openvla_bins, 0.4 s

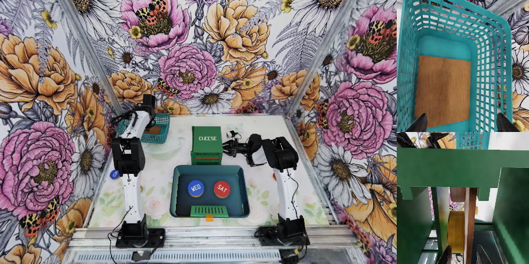R 120 87 965, -100 -2 4, 2 63 78, 25. L -323 -55 1013, -45 15 88, 6 -98 20, 70. Camera 886, -2 -64 -77

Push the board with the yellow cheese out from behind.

128 128 128 128 128 128 68 155 144 113 150 174 145 190
